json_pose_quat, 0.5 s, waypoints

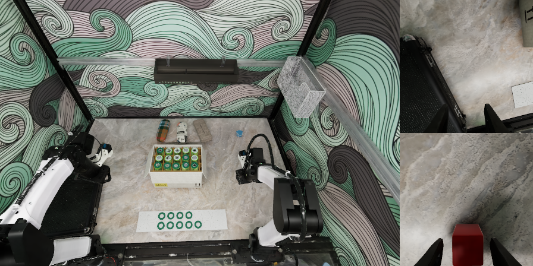R 314 -305 24, 39 7 -92, 19 -98 0, 54. L 252 301 160, 19 -6 -98, -27 -96 1, 39. Camera -117 -58 865, 65 -4 -76, -3 -100 2
{"right": {"position": [0.314, -0.305, 0.024], "rotation": [0.018, -0.974, -0.096, -0.202], "gripper": 0.054}, "left": {"position": [0.252, 0.301, 0.160], "rotation": [0.017, 0.985, -0.137, 0.101], "gripper": 0.039}}

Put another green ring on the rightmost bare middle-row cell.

{"right": {"position": [0.292, -0.294, 0.078], "rotation": [0.055, -0.980, -0.001, -0.192], "gripper": 0.055}, "left": {"position": [0.186, 0.163, 0.125], "rotation": [0.069, 0.957, -0.225, 0.173], "gripper": 0.040}}
